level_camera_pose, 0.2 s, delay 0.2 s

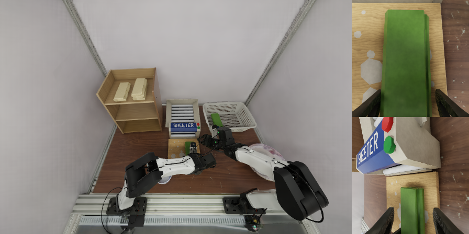R 161 700 377, -58 64 50, 73 69 -5, 52. L 93 761 276, 1 85 53, 100 0 -2, 79. Camera 795, -1 77 64, 100 1 0
R540675344442564550573569495052 L523690319501585553600500498079

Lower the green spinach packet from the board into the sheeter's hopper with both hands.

L522691319500585553600501499060
